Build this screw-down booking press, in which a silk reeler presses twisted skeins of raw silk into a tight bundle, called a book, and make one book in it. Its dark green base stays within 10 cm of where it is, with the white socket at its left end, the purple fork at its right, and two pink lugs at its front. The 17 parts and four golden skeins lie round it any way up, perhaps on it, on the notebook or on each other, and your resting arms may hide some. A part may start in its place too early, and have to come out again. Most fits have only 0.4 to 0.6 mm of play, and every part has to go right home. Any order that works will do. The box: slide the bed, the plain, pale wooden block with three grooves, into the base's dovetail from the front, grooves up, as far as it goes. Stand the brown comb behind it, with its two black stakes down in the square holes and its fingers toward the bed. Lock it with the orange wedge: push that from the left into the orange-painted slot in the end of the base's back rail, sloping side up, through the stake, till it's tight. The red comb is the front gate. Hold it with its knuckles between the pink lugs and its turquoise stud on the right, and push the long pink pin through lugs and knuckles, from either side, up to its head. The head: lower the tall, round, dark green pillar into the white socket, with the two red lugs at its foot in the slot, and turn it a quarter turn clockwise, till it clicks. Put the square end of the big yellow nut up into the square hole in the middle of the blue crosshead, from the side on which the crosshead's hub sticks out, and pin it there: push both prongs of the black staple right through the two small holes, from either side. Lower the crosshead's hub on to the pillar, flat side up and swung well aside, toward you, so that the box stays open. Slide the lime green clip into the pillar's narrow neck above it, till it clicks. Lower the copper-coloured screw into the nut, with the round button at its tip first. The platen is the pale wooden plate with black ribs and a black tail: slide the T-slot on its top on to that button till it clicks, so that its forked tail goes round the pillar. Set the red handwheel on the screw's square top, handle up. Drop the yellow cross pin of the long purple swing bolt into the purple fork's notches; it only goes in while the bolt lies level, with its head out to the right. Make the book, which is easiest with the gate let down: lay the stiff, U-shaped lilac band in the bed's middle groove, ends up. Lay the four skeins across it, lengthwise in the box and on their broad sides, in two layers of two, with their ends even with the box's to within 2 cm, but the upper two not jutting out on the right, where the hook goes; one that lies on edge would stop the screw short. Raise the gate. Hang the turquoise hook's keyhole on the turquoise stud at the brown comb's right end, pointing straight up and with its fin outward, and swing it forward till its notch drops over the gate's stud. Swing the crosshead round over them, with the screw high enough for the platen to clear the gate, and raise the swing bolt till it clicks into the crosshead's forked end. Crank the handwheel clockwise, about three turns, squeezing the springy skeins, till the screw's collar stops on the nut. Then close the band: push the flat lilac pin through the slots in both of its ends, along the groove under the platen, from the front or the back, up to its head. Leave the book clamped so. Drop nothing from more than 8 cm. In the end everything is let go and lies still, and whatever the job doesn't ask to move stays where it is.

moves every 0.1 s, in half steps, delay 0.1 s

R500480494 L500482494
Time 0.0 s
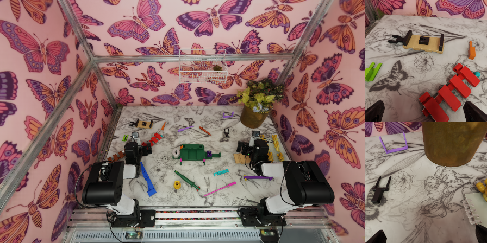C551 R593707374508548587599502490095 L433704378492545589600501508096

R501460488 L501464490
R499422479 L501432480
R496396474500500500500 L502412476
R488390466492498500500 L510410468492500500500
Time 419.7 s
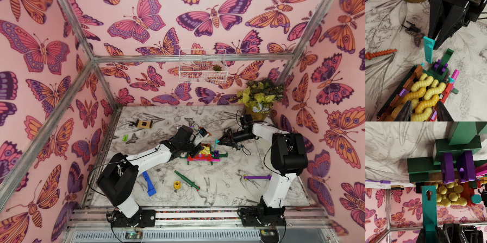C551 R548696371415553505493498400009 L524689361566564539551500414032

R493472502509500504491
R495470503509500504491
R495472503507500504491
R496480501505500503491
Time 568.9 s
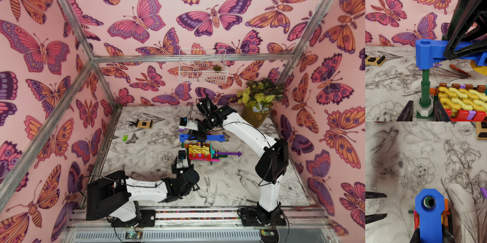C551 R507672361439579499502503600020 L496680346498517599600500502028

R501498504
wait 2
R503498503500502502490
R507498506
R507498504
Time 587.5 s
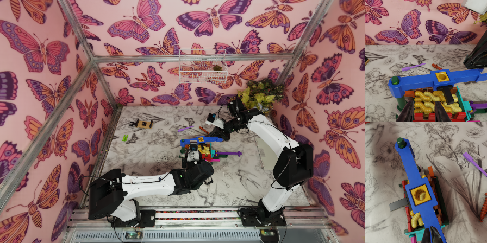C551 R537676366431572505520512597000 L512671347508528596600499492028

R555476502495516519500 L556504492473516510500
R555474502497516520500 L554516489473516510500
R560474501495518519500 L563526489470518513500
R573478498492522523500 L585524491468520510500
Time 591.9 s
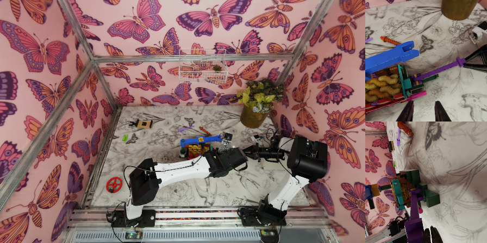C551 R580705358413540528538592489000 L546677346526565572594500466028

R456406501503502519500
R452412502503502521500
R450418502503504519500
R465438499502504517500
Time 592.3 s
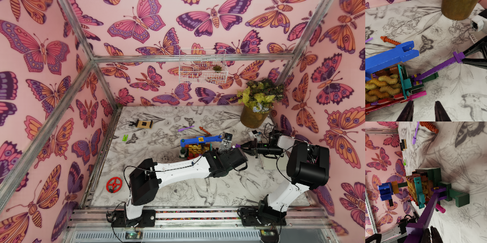C551 R574694359411535529533594491000 L546677346526565572594500466028

R467446500502504515500
R470452503502504515500
R465454499505502514500
R471456501507500512500
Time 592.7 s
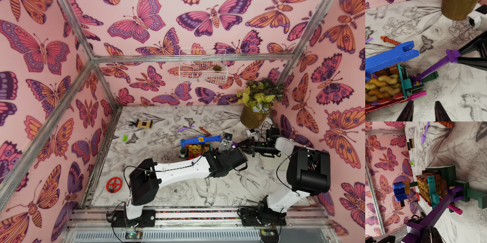C551 R568689358409531529529595489000 L546677346526565572594500466028

R478458505508500510500
R483464504506500510500
R482466499506500510500
R482464497506500508500
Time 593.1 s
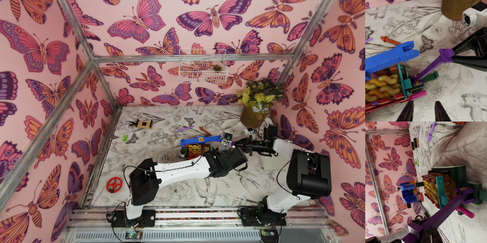C551 R565687359409528530526596490000 L546677346526565572594500466028

R482464497508500508500
R482462499508500508500
R486468498509500506500
R492470500509500506500
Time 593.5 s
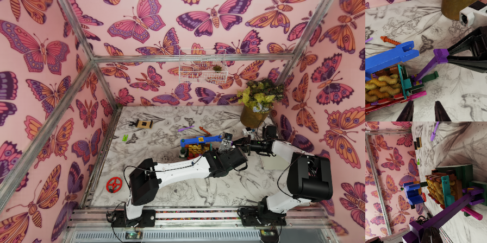C551 R562685359408527530524596489000 L546677346526565572594500466028

R496474499509500504500
R499476498507498504500
R497476495507498504500
R497476495509498504500
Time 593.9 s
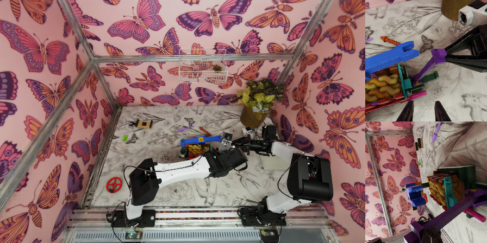C551 R562684360408526531524597489000 L546677346526565572594500466028

R497478495508498502500
R499486498506498501500
R500496498
hold
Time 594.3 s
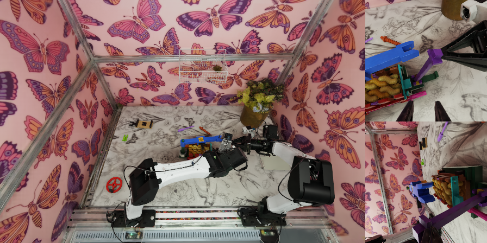C551 R561681359408523531522597493000 L546677346526565572594500466028

hold
hold
hold
hold
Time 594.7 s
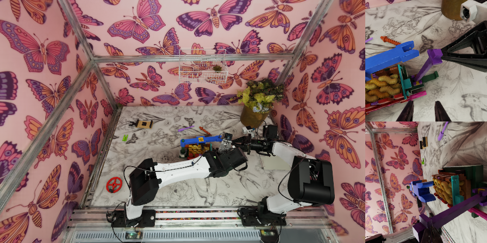C551 R561681359408523531522597493000 L546677346526565572594500466028

hold
hold
R501502504
R501502504 L497488505500506500515
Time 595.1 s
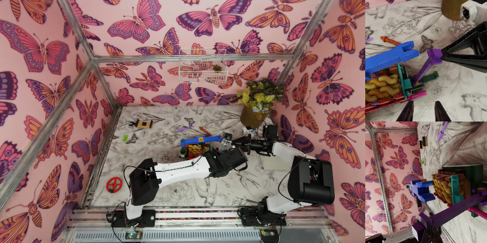C551 R561681358408523530522597493000 L547677346526565572594500466028

R501500504 L494478509500512502515
R501500504 L487476519500528502508
R501500504 L481474524497542503500
L479474524498554501500
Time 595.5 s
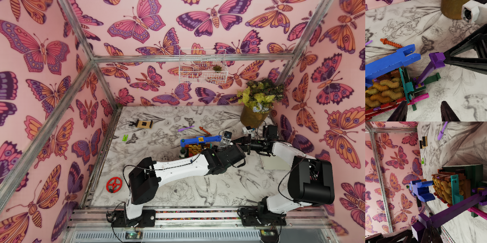C551 R561681358408523530522597493000 L545677349528566570592502461042

L482474520498560501500
L490480514498564501500
L496486509498568501500
L496488507498570501500
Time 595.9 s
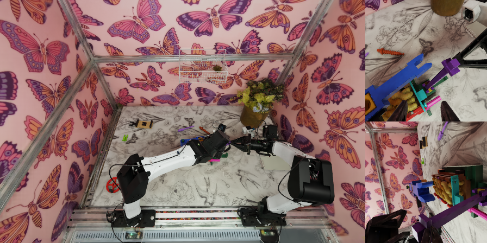C551 R561681359408523530522597493000 L540676357540569561582503443042

L495486505498570501500
L493484502498570500500
L494480499498572500500
L496478499498572500500
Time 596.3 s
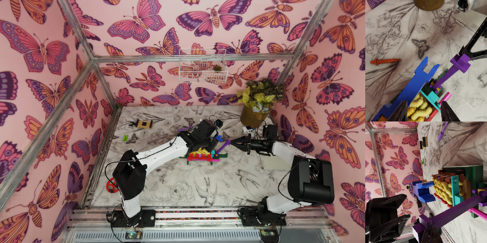C551 R561681359408523531522597493000 L537677363552572546564503423042

L498482500498572500500
L496500499495572503500
L491518496490572506500
L490532489490566506500
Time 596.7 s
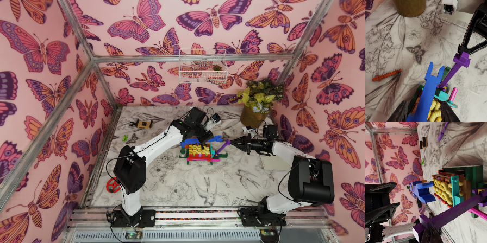C551 R561681359408523531522597493000 L534674370563572529538504407042

L492540482491560504500
L506544469491546502500
L521540466492532500500
L526530470493522496500
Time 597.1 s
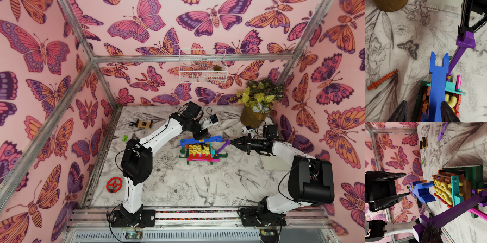C551 R561681359408523531522597493000 L533680372565575516520503402042

L525520475495514495500
L527516476495512495500
L528522478495510495500
L526526478493510496500
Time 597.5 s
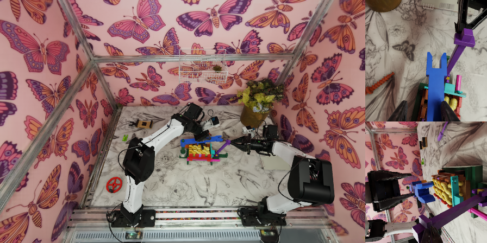C551 R561681359408523531522597493000 L535682372566574514517503401042

L524530479492508498500
L522534479490508499500
L519536476489508501500
L514536477489506501500
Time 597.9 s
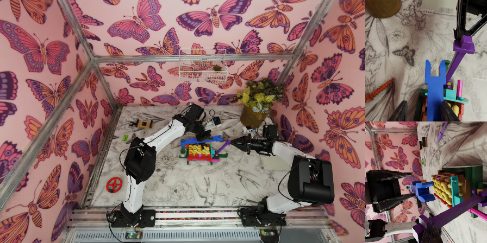C551 R561681359408523531522597493000 L537681372568572514515505401042

L508536475489506503500
L506536475486506505500
L505536474486504505500
L505536474486504505500
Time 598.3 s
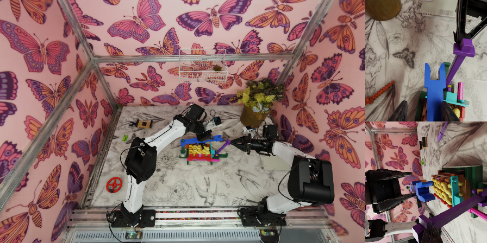C551 R561681359408523531522597493000 L538682372569571514515505401042

L502536476488504505500
L500534477488504505500
L496532483490502506500
L497498495
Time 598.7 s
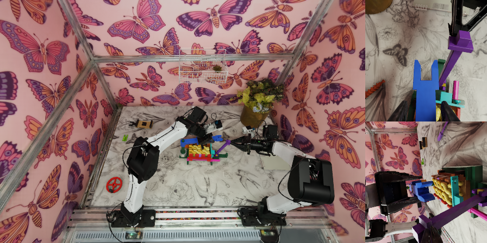C551 R561681359408524531522597493000 L539688369567574508513500401042

L497474505505500497500
L496474507505500497500
L499474506505500497500
L499476504
L501476504505500497500
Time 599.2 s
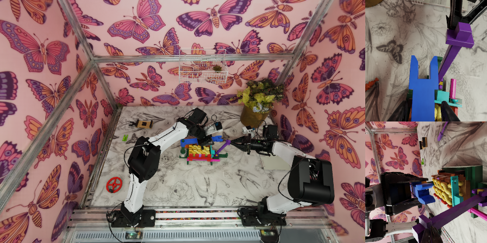C551 R561681359408524531522597493000 L539689368566575507512498401042

L501476504505500495500
L501476504505500495500
L503476505505500495500
L503480505505500495500
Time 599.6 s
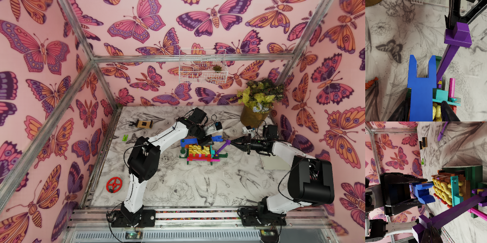C551 R561681359408524531522597493000 L539688368566575506512498401042

L503486505
L503494505
L503498505
L503500505
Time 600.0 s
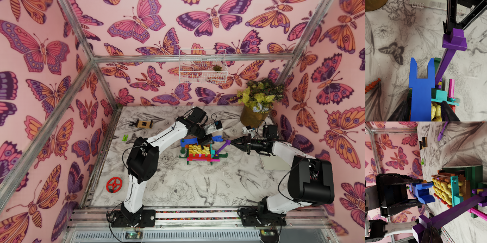C551 R561681359408524531522597493000 L539686368567574507512499401042

L503500505
hold
hold
L501502494500504500500
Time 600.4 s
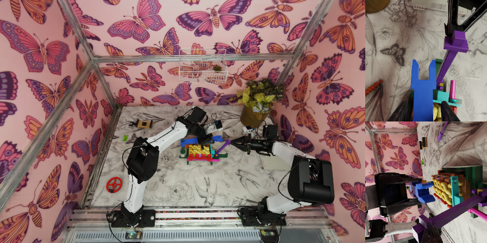C551 R561681359408524531522597493000 L539686368567574508513500401042

L501504488500506500500
L500504485500508502500
L501504480498510501500
L501504473496512501500
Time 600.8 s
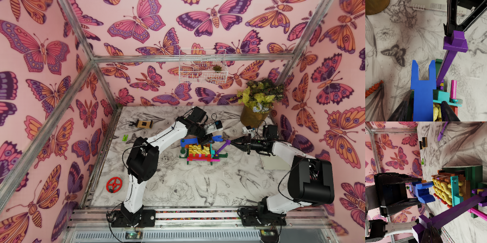C551 R561681359408524531522597493000 L539686369567573508511501401042

L501504473496510501500
L500504469496510501500
L498504467496512501500
L498506467493510502500
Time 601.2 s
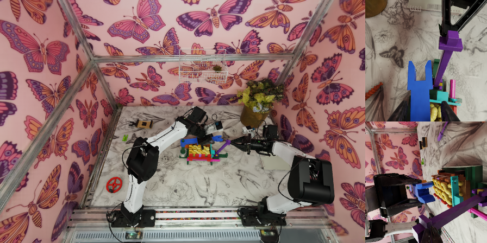C551 R561681359408524531522597493000 L539685368568573507508503400042

L497510464493512502500
L496516460491514504500
L498516460491512504500
L496516458491512504500
